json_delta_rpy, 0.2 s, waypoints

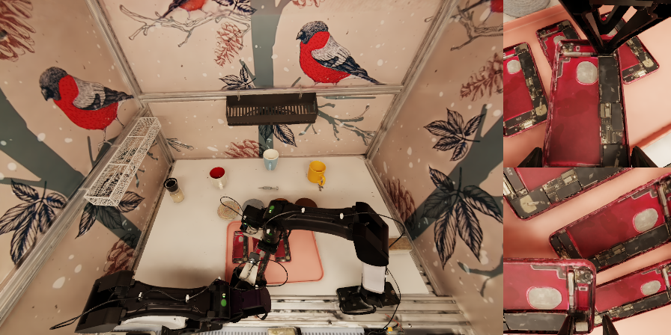R 189 13 84, 1 4 -100, 86 -50 -1, 22. L 102 84 78, 62 -35 -70, -50 -87 -1, 66. Camera -104 80 863, 67 -4 -74, -11 -99 -4

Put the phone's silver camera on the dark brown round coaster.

{"right": {"position": {"x": -1.5, "y": 2.6, "z": 9.6}, "rotation": {"roll": 1.5, "pitch": -1.6, "yaw": -0.7}}, "left": {"position": {"x": 0.0, "y": 0.1, "z": -0.2}, "rotation": {"roll": 0.1, "pitch": 0.0, "yaw": 0.0}, "grip": 0.27}}
